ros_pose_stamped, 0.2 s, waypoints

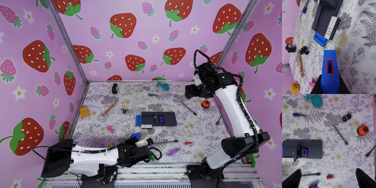R 349 -245 308, 45 1 -89, 0 -100 -1, 92. L 164 98 100, 76 -13 -63, -63 -35 -69, 24. Camera -123 66 883, 64 0 -77, -1 -100 0
right_pose: {position: {x: 0.3490, y: -0.2445, z: 0.3077}, orientation: {x: -0.973, y: 0.000, z: -0.229, w: 0.003}}
right_gripper: {position: 0.0922}
left_pose: {position: {x: 0.1645, y: 0.0976, z: 0.1002}, orientation: {x: -0.729, y: 0.534, z: -0.382, w: 0.193}}
left_gripper: {position: 0.0240}

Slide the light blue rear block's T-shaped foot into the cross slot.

right_pose: {position: {x: 0.3489, y: -0.2446, z: 0.3076}, orientation: {x: -0.974, y: 0.000, z: -0.228, w: 0.003}}
left_pose: {position: {x: 0.1742, y: 0.0849, z: 0.1124}, orientation: {x: -0.768, y: 0.409, z: -0.467, w: 0.157}}
left_gripper: {position: 0.0000}
